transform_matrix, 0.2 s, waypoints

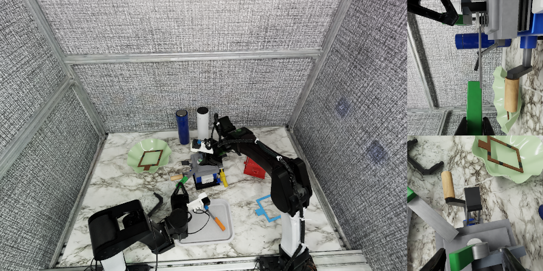R 397 -9 180, 12 69 -72, 99 -1 16, 54. L 282 85 146, 100 2 -2, -2 5 -100, 14. Camera -124 6 885, 68 -3 -73, -5 -100 -1
right matrix: -0.106 0.987 0.122 0.397 0.726 -0.007 0.688 -0.009 0.679 0.162 -0.716 0.180; gripper: 0.054
left matrix: 0.018 -0.024 1.000 0.282 -0.999 0.048 0.019 0.085 -0.048 -0.999 -0.023 0.146; gripper: 0.014

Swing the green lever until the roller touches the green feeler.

right matrix: -0.114 0.986 0.119 0.391 0.713 -0.002 0.701 -0.009 0.692 0.165 -0.703 0.184; gripper: 0.055
left matrix: 0.048 -0.009 0.999 0.290 -0.999 0.007 0.048 0.082 -0.008 -1.000 -0.008 0.152; gripper: 0.000
